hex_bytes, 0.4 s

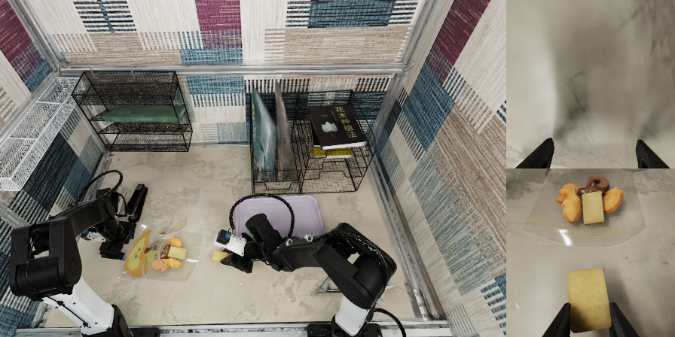R -100 851 343, -81 58 9, 15 6 99, 33. L -443 888 391, -3 100 0, 12 1 99, 70. Camera 909, -1 77 63, 100 2 0

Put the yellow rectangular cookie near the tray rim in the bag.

7BD7BC8E980E8277FCFFF8008008008008008003DC
